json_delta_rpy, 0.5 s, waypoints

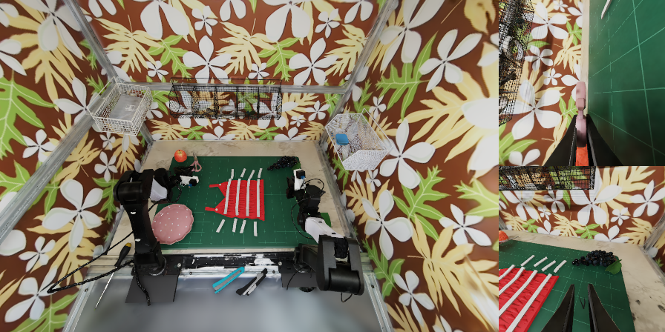R 343 -283 155, 95 24 -21, 24 -97 -1, 20. L 478 235 57, 78 -60 -17, -25 -4 -97, 9. Camera -119 -60 880, 60 -3 -80, -2 -100 2

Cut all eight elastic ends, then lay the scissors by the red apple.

{"right": {"position": {"x": 0.9, "y": -1.0, "z": 1.8}, "rotation": {"roll": -0.3, "pitch": -0.3, "yaw": 0.1}, "grip": 0.20}, "left": {"position": {"x": 0.1, "y": -0.3, "z": -5.4}, "rotation": {"roll": 2.0, "pitch": -0.4, "yaw": -0.5}, "grip": 0.00}}
